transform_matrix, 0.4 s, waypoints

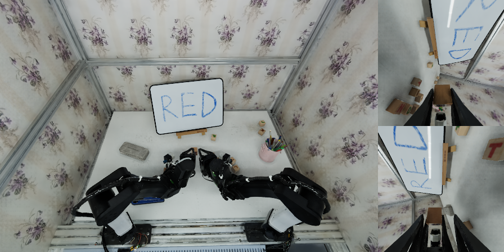R 311 -23 140, 87 41 -28, -28 -4 -96, 49. L 324 21 144, 92 -30 -27, 28 0 96, 28. Camera -133 50 875, 65 -2 -76, -2 -100 1
right matrix: 0.399 -0.284 0.872 0.311 -0.913 -0.040 0.405 -0.023 -0.080 -0.958 -0.276 0.140; gripper: 0.049
left matrix: 0.284 0.283 0.916 0.324 0.955 0.000 -0.296 0.021 -0.084 0.959 -0.270 0.144; gripper: 0.028

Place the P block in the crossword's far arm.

right matrix: 0.419 -0.326 0.847 0.367 -0.864 -0.431 0.261 -0.069 0.280 -0.841 -0.462 0.118; gripper: 0.050
left matrix: 0.335 0.324 0.885 0.323 0.942 -0.137 -0.307 0.039 0.021 0.936 -0.351 0.142; gripper: 0.018
